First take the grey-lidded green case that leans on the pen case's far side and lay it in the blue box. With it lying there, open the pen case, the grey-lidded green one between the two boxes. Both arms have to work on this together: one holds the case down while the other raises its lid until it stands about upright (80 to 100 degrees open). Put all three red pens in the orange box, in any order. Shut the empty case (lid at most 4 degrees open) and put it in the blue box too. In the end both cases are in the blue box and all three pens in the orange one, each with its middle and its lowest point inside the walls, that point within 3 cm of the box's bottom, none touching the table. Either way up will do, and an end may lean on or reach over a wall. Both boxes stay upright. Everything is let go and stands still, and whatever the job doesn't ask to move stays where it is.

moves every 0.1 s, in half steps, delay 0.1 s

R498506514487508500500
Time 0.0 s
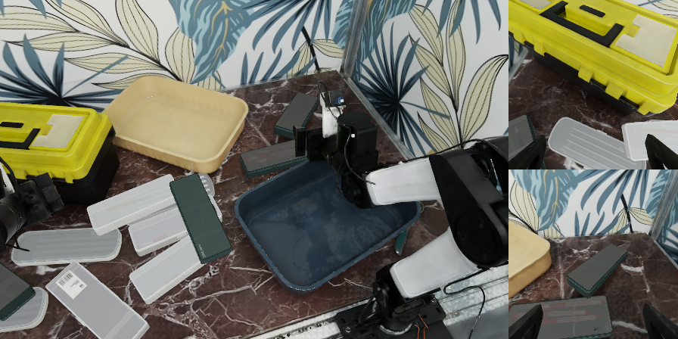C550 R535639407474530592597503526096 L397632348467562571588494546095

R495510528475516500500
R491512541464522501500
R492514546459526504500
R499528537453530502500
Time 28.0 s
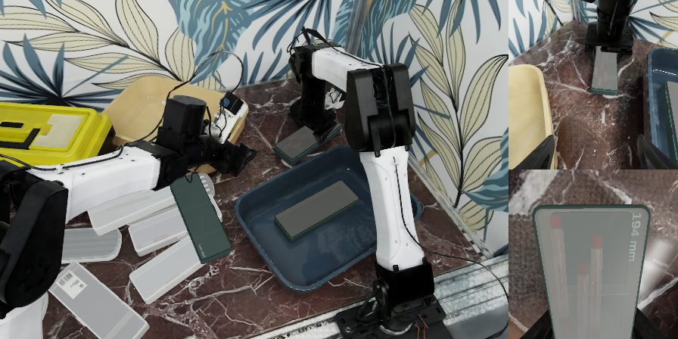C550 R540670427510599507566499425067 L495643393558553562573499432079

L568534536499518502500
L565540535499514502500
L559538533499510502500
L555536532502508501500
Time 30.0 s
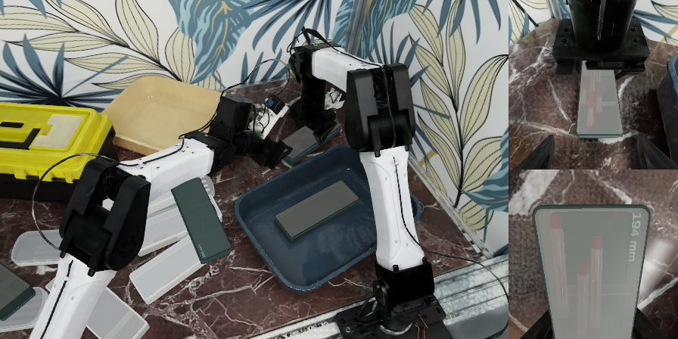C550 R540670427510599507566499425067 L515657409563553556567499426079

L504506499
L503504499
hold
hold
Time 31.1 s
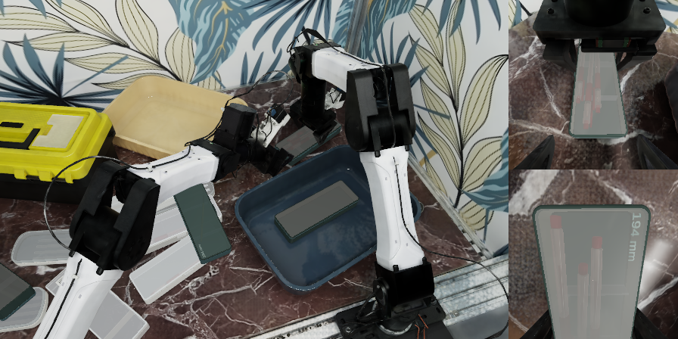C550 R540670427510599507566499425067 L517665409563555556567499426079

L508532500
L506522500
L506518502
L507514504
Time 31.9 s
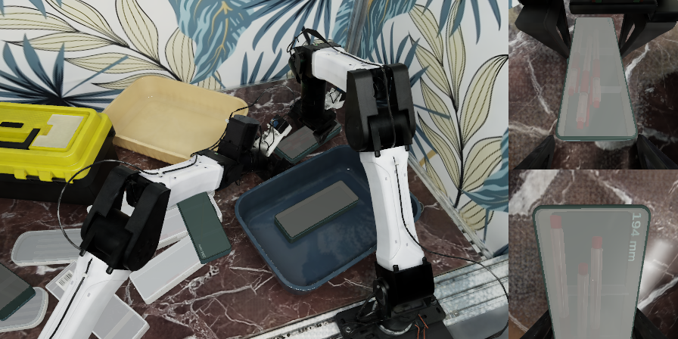C550 R540670427510599507566499425067 L518672410563555555567499425079

L507502504
hold
hold
hold
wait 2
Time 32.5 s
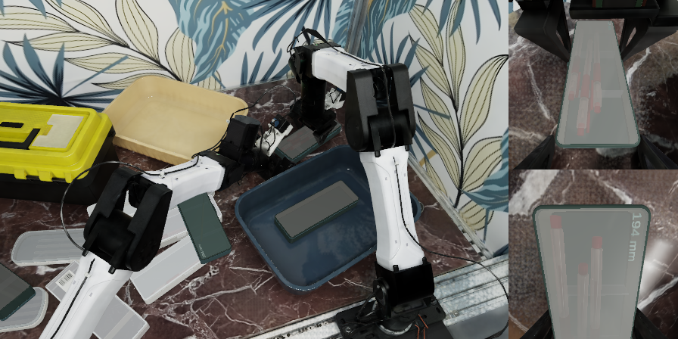C550 R540670427510599507566499425067 L519673410563553556567500425079

hold
hold
hold
hold
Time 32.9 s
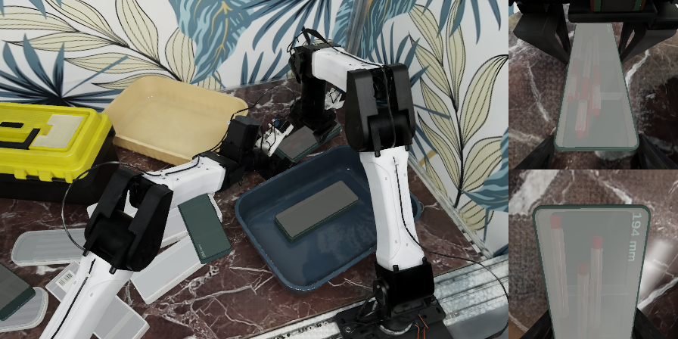C550 R540670427510599507566499425067 L520672411564552557567500425079

L498504499
L498504499
L498504499497500501485
L498504499497500501485
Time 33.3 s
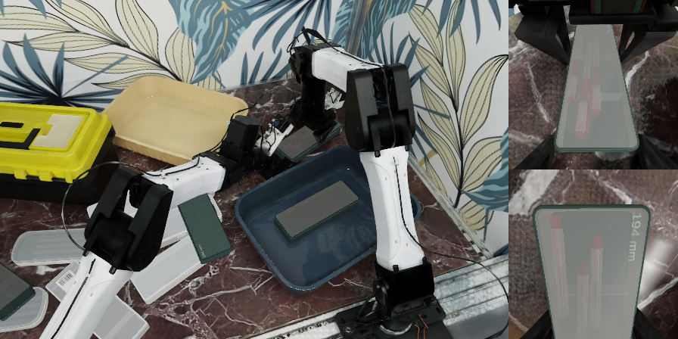C550 R540670427510599507566499425067 L520672411564552557567500425075

L498504499497500501491
L498504499
L498504499
hold
R500498500510500507507 L498502499499500502507
R499498502518500516500 L499504497
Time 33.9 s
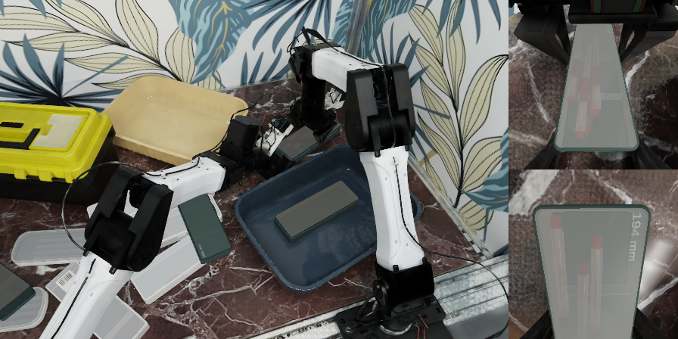C550 R540670427510599507566499425067 L520672411564552557567500425067

R500494500526500523500
R495490503531500529500
R492488504532498533500 L496504499
R492488504532498533500 L496504499
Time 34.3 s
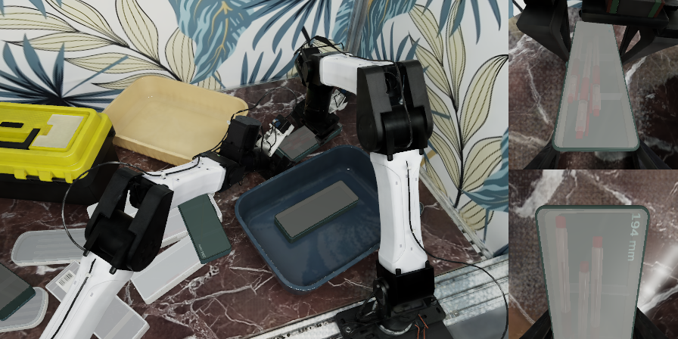C550 R540669427503598520565513425068 L520672411564552557566501425067

R493488502532498533500 L496504499
R496488501530498532500 L498504499
R494492500521498526500 L498502499
R494494500513498519500 L496502499
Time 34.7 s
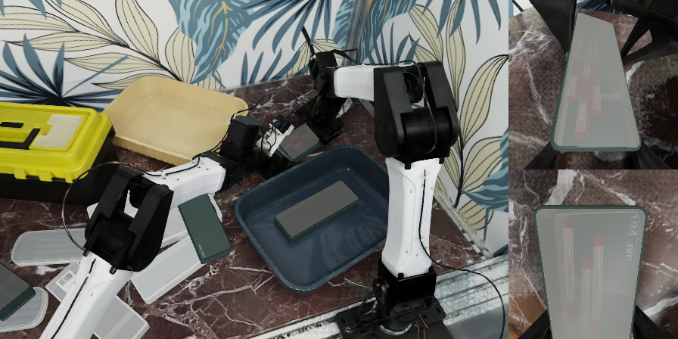C550 R540668426491593535562532429069 L520672411564552557566501425067

R497496497496498505514 L498504499
R500494494487498496505 L498504499
R499498496476498488500
R504506495471500480500
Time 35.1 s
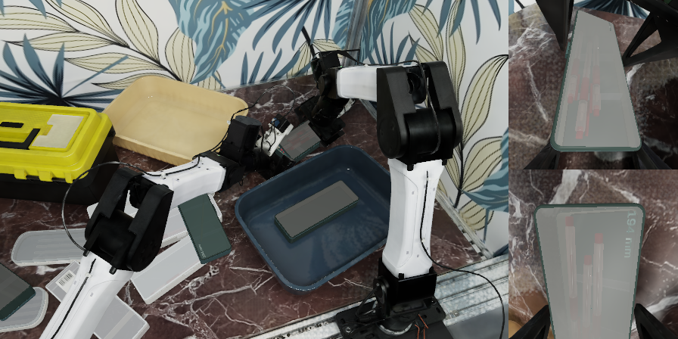C550 R539666427489593534562533429077 L520672411564552557567498426067

R506514487466500475504
R505514483467500471500
R506504481467500471500
R508496480465500470500
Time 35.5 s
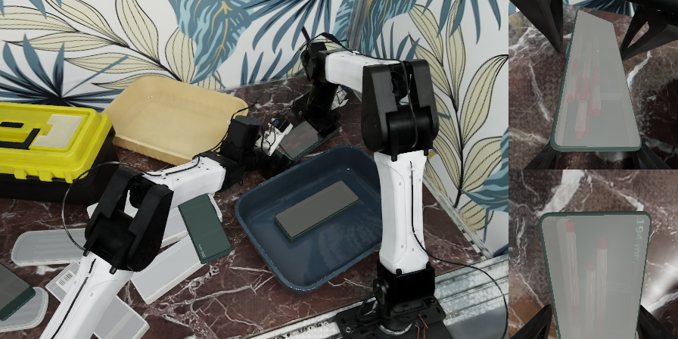C550 R539667429499598521565516426078 L519672411563553557568499427067

R510492480474502477500
R511492478484502484500
R512492476490502491500 L502502494
R510496482494502494500 L503502497
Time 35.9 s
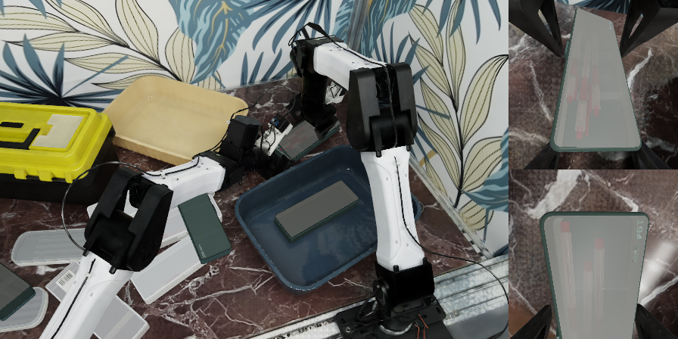C550 R539667429508599510566502425078 L519672411563553557568500426067

R508496488495502494500 L501502496
R507494492 L501502496
R504496495
R503496497
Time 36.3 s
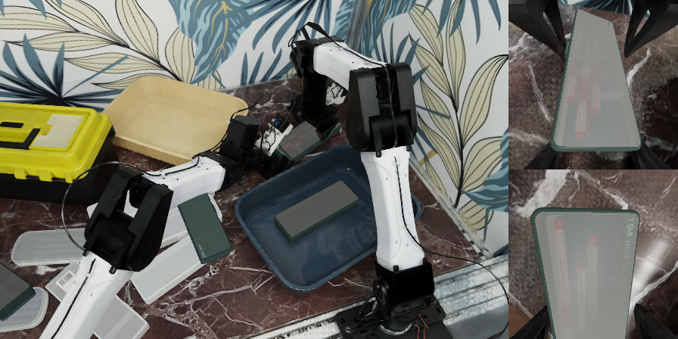C550 R540666427510599508566500425078 L519672411563553557567500426067

hold
hold
hold
hold
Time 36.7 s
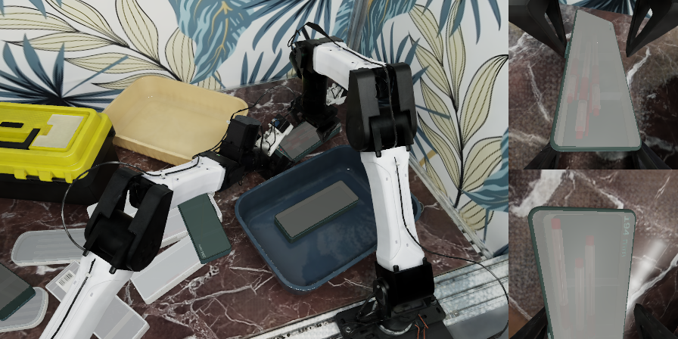C550 R540666427511599507566498424078 L519672411563553557567500425067

R510498495501500503495
R520498489501500503495
R521494486
R518478489
R518468491
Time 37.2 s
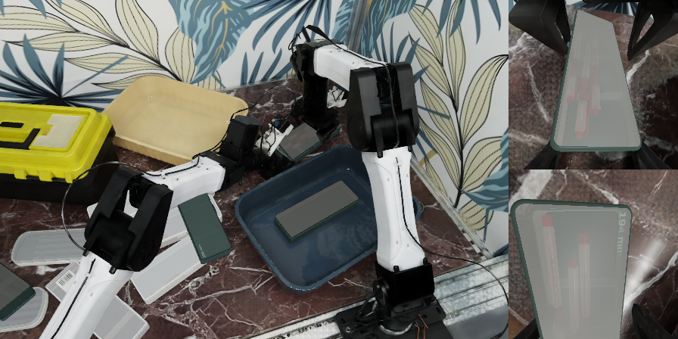C550 R541667425511599507565498424074 L520672411564552556566500425067

R515458492
R516448488
R517442486
R517440484501498503488
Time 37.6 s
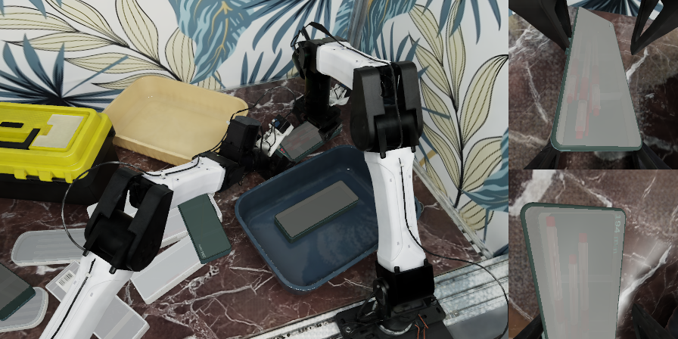C550 R541664424511599507565498424074 L520672410564552556566500425067

R520440483501498503488
R521446481501498503484
R523454480499500502490
R523462480499500502484
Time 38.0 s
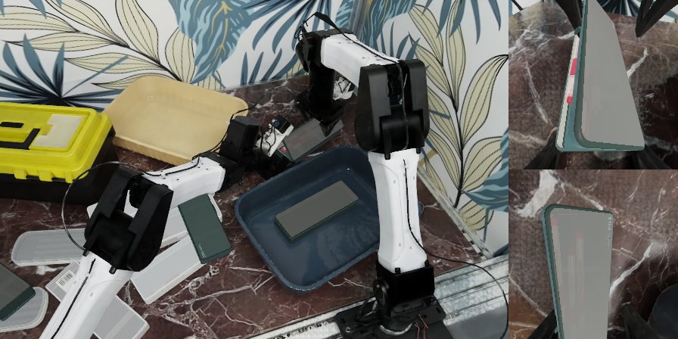C550 R543658423511599509566499425056 L520672410564552556566500425067

R524468478499500502489
R524476476497498501477
R528482471497498501483
R530486470496500501491
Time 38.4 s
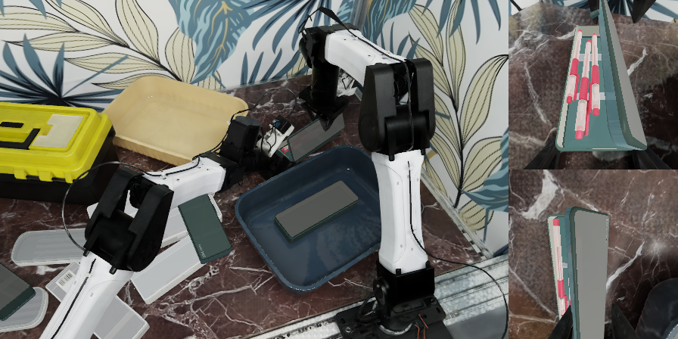C550 R544655422510599510566501425031 L520672410564552556565501424067

R528490471 L495500503
R522494477 L495500503
R519496481
R516496482
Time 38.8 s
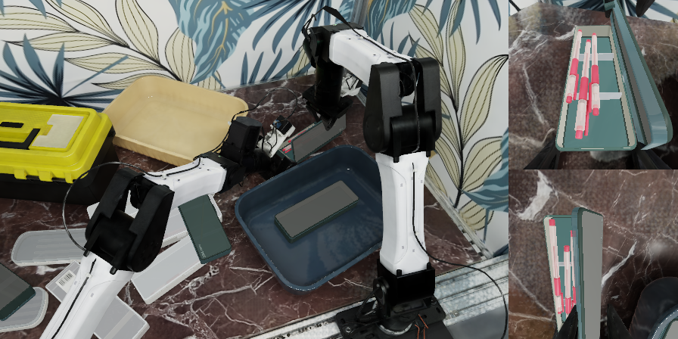C550 R545654421510599510566501424027 L521672410564552556565501424067

R516496482
R516496482
R516496484
R510498488
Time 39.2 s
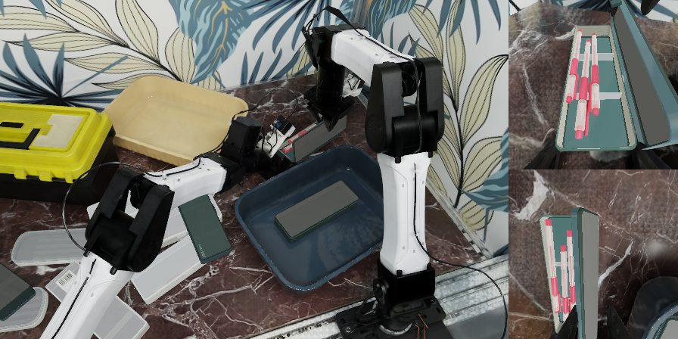C550 R546654420510599509566500424027 L521672410564552556565501424067

R506498494
hold
hold
hold
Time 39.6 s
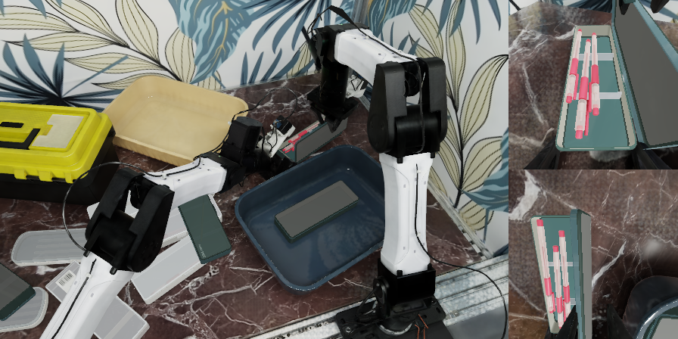C550 R548654418510599508566499424027 L521672410564552556566500424067

hold
hold
R494474506
R490448512
R468444534506500502500
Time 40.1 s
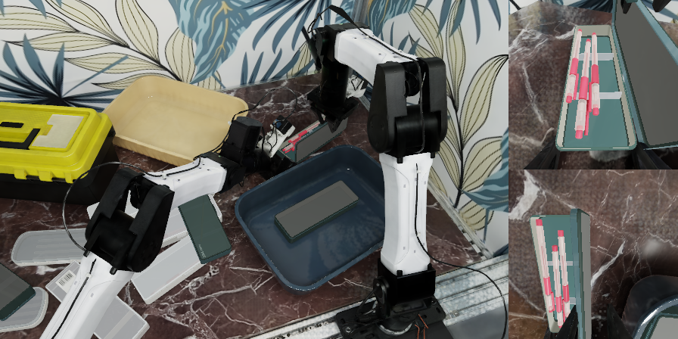C550 R548652418510599507566499424027 L521672410564552556566500425067

R447464555508500500500
R451506543
R456564528492500498500
R466590515489502496500
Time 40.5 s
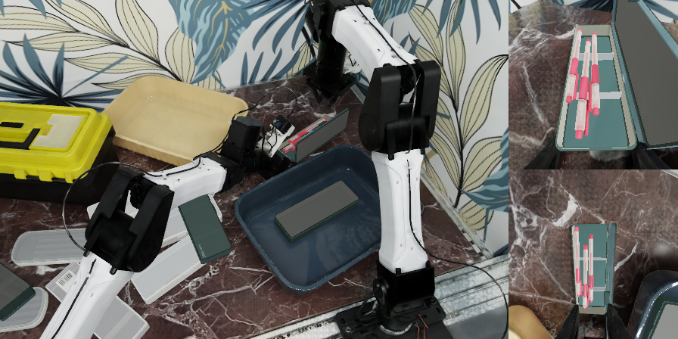C550 R543642425509599514566505425027 L520672410564552556566499425067

R475592519494502498500
R476590522
R478582523500502500500
R478572524
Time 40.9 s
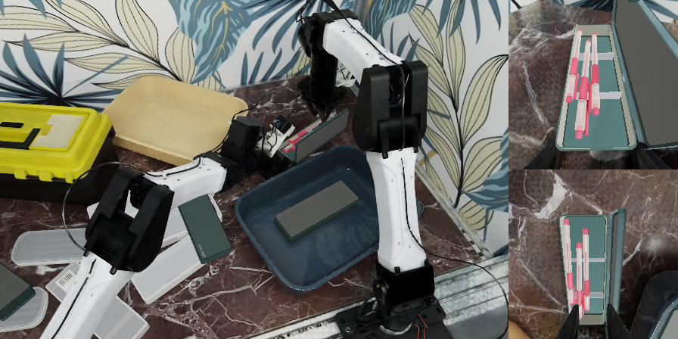C550 R542651424510599507566499424027 L520672410564553556566499425067

R478564524503500499500
R479560521
R479556519
R482556517
